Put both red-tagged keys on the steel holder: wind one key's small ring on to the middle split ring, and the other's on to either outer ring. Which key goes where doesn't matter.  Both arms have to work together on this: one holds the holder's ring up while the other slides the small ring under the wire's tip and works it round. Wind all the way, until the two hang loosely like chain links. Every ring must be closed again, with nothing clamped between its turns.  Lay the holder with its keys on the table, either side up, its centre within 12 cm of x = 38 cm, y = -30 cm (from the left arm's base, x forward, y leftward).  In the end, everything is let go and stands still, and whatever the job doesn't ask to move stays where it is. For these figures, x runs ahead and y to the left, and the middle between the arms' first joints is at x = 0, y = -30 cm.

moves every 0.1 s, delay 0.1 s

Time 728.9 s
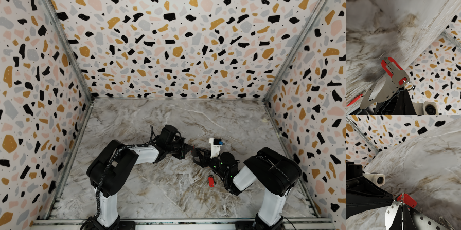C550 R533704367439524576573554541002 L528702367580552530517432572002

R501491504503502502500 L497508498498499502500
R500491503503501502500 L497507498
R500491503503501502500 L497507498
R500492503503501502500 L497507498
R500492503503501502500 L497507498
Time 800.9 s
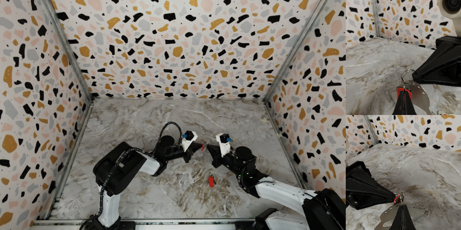C550 R543686361441530575581518556002 L537687361593512534535490407002

L500501498
L500501498
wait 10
L500502499500501502500
L500503499502502503500
L500503499505502505500
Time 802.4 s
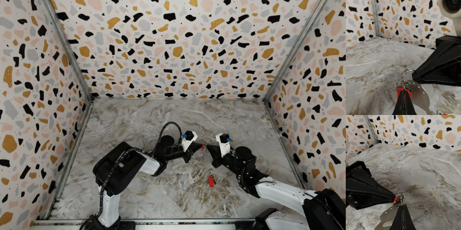C550 R542686361441530575580518557002 L536687361593513533535490407002

L500504499507503507500
L500504500511503509500
L500503501513503511500
R502500501 L500503502516504512500
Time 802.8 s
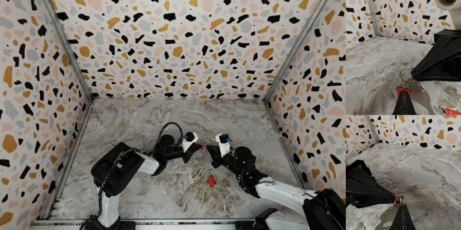C550 R542686360440530574580518557002 L536688361593516532533499406002

L500503503517504513500
L500502503518505514500
L500501503518505514500
L500501503518504514500
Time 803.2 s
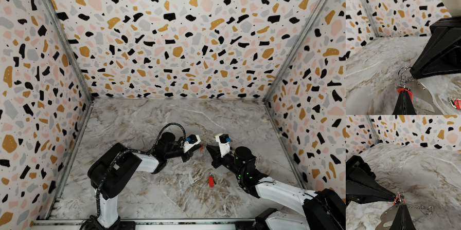C550 R542686360440530574580518557002 L536688361592522531528518406002

L500500503518504514500
L501499503517504513500
L501498503516504512500
L501497503514503509500
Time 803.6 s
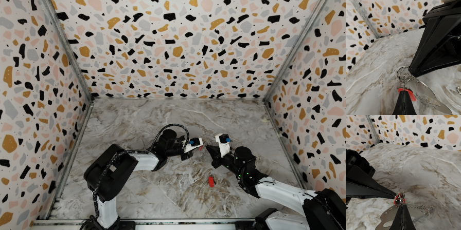C550 R542686360440530574580518558002 L535687362591529531519537409002

L502497503512502507500
L502496503509501505500
L503495503507500503500
L503495502504500502500
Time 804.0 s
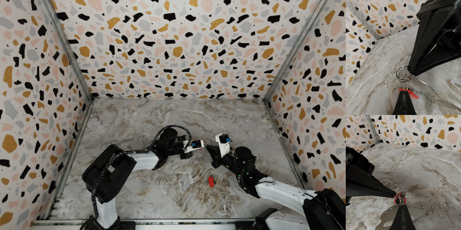C550 R542686360440530574580518558002 L535687362590531531516544412002

L503495502503500501500
L503495502
L503495502
L503495502
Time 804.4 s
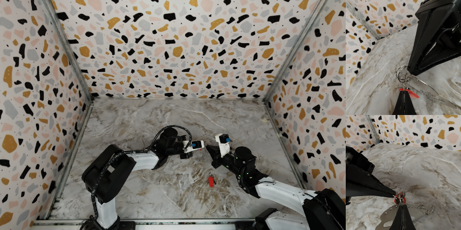C550 R542686360440530574580518558002 L535687362590531531515545412002

L503495502
L503495502
L502495502
L502496501
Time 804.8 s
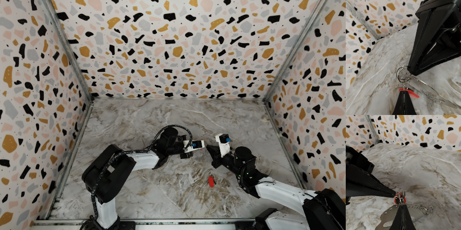C550 R542686360440530574580518557002 L535687362590532531515545412002

L502496501
L501496501
L501496501
L501496500
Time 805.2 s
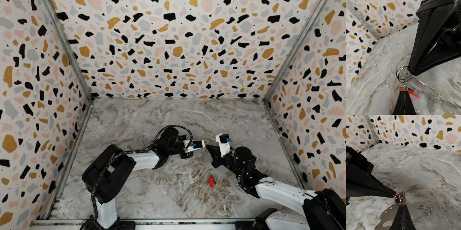C550 R542686360440530575580518557002 L536687362589532532515546412002

L501496500
L501497500
L501497500
L501497501
L501497500
L501497500
L501497500
L501497500
L501497500
L501498500
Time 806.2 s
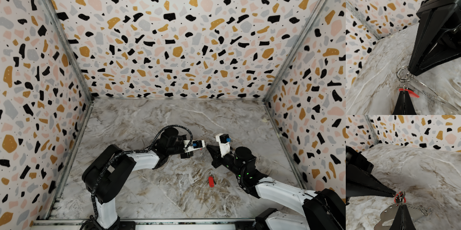C550 R542686361441530575580518557002 L536687362589531532515546412002

L501498500
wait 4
L500500499502500501500
L500501499503501502500
R499500500 L499502500506501505500
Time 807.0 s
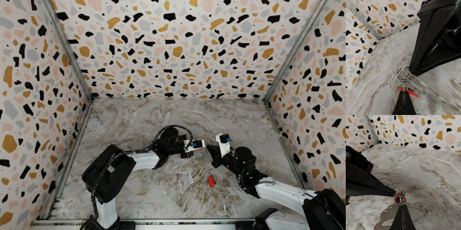C550 R542686361441530575580518557002 L536686363589531533515547413002

L499502500508502507500
L499502500511503510500
L498502500513503512500
L498502499514503513500
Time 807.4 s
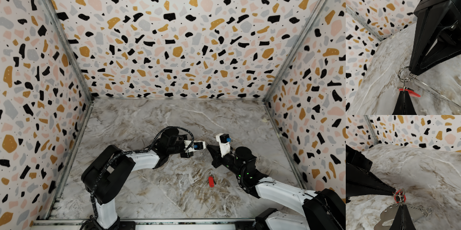C550 R542686361441530575581518556002 L536685363588533534510557418002

R499501501 L498502499514503513500
L499502499511503511500
L499502499509503509500
L499501499506502506500
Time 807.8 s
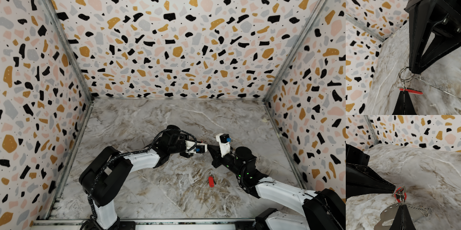C550 R542686361441530575581518556002 L536685364586536536502568427002

L500500498503502504500
L500501498501501503500
L500501498
L500501498
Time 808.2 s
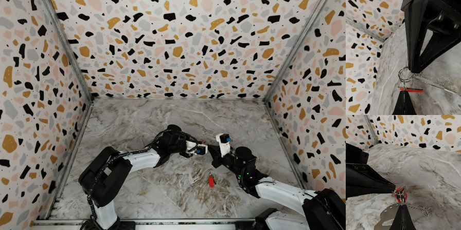C550 R542686361441530575581518556002 L536685364585537537500571429002

L500500498
L500500497
L500500498
L500501498
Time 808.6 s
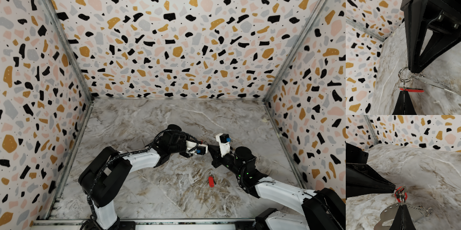C550 R542686361441530575580518557002 L535685364585538537499571429002

hold
hold
hold
R501505498497499498500 L500501499500501501500
R501509496494499496500
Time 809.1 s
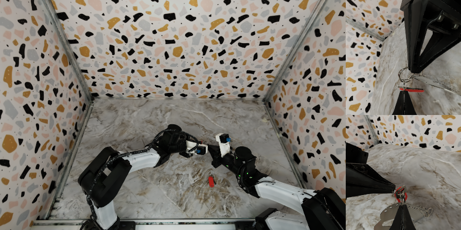C550 R542686361441530575580518557002 L535685364584539537499571429002

R502512494490498493500 L499502499502501502500
R504516492487498491500 L500502499504501503500
R506517489483496488500 L500501499506502505500
R507517487480496486500 L500501500507502506500
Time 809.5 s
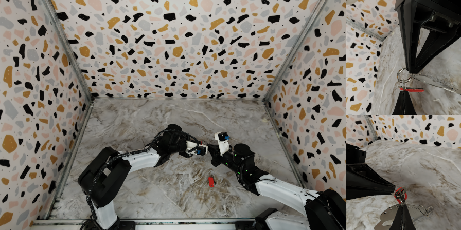C550 R542686361441537572581518556002 L535685364584540538497572431002

R507515486478495485500 L501499499508502506500
R508514485477495484500 L501499499509502506500
R508511486478495485500 L502499498509503506500
R507508488481495487500 L501499499508502506500
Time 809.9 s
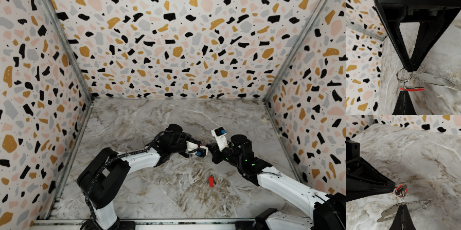C550 R542685361445556562581517556002 L535684364582541539491577437002

R506510489485496490500 L501501500506501504500
R505510490488496493500 L501502499504501504500
R504508492490497494500 L501502499503501503500
R503505494492497495500 L500501500503500502500
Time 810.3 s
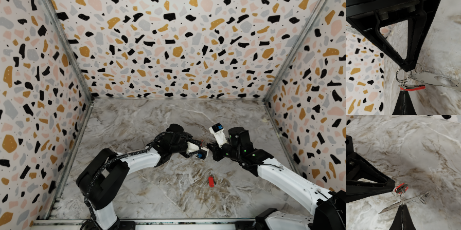C550 R542685360448565555581517557002 L535684363581543539487580441002

R502502497494498497500 L501499501
R502500498496498498500
R502500498497499499500
R502500497
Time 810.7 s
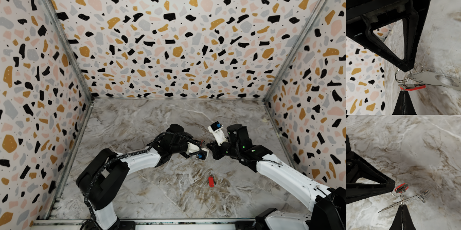C550 R542685361449568552581517557002 L535684364581543540486581442002

R502501497
R502501497
R502501497
R502500497
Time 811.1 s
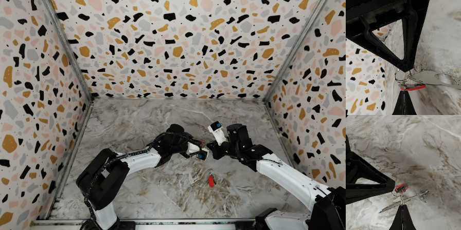C550 R542685361449568552581517556002 L535684364581543541486581443002

R501501497
R501501498
R501501498
R501501498
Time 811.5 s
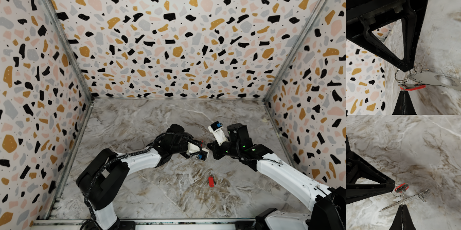C550 R543685360449569551580518557002 L535684363581543540486581443002

hold
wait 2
R500500499500500500507
hold
hold
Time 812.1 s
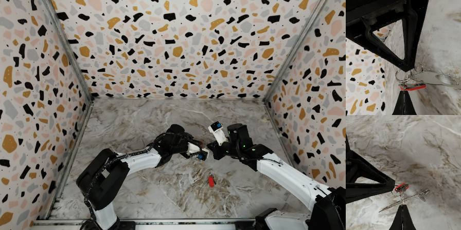C550 R543685360449569551580518557002 L536684363581543540486581443002

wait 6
R499497502502500501490 L501499500
R498495504504501502499 L501499499499500499500
R498493505508501505499 L501499499497500497500
R497491507511502507500 L500500499495500496500
R496490508515503511500 L500501498492499495500
R495488509518504513500 L501503497490499494500
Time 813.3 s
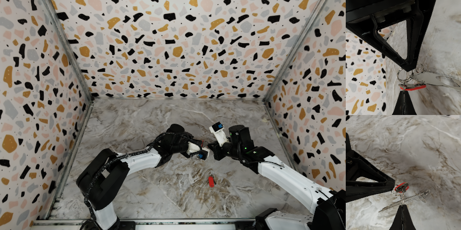C550 R543684360447564556580517557002 L536683364582541540488581442002

R495487510521504515500 L500505497488499493500
R494484510523505517500 L500506497487499492500
R495482509523505518500 L499508497486499492500
R495481508524505518500 L498511497485498492500
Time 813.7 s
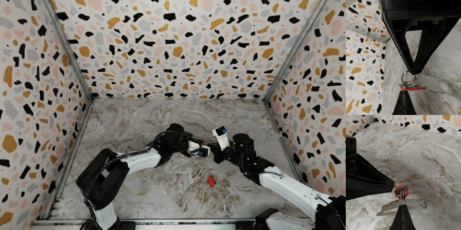C550 R543685361442547567580516557002 L537681363584538539495576436002

R496481506523505518500 L498513497485498492500
R497481505523505518500 L498514496485498493500
R496485503521504516500 L497516496486499494500
R496488502519504515500 L497518496486499495500
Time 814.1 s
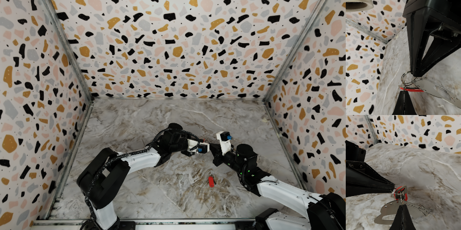C550 R543684362441526576581516557002 L537681364586535538503570428002

R497492501515503513500 L497517495488500495500
R498493500512503511500 L498515495490500496500
R499493499509502509500 L498513495492500497500
R499495498506501506500 L498513494494501498500
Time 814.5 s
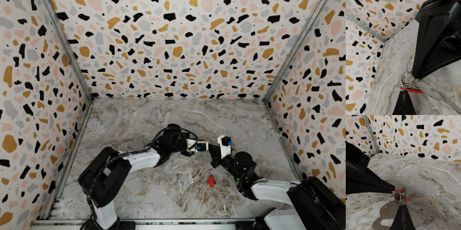C550 R542685362441514579581516557002 L536682364586534537507565424002

R499499498503501504500 L498514494494501499500
R499504497 L498516494494501500500
R498508496499500502500 L497517494494501501500
R499508496 L497517494495501501500
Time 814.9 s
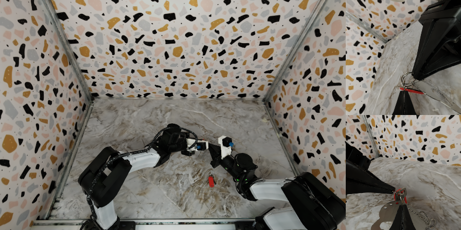C550 R542685362441511580581516557002 L537682364587533537508564423002

R499506497 L498515494495501501500
R500504498 L499512495496501501500
R500504498 L499509496497501501500
R500503498 L499507497
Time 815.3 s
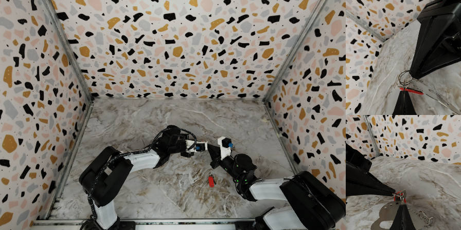C550 R542686362441512579580516557002 L536684363587534535508561422002

R500503498 L499505498
L500502499
hold
hold
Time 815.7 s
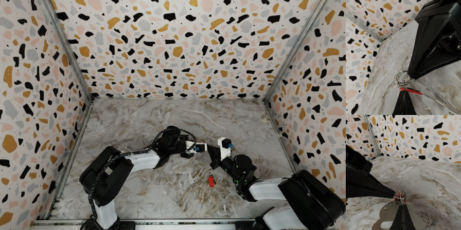C550 R542686361440512579580518557002 L536685362587534534507561421002

hold
hold
hold
R500499501501500500505 L499501501
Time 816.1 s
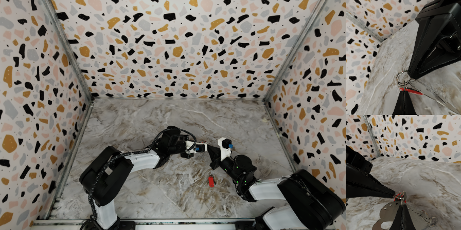C550 R542686361441512580580518557002 L536685362587534534507561421002

R500497501
R499496502503501501500 L498500502
R499494502503501502500 L498500502
R499492503504501503500 L498499502
R499491503505501503500 L498497503
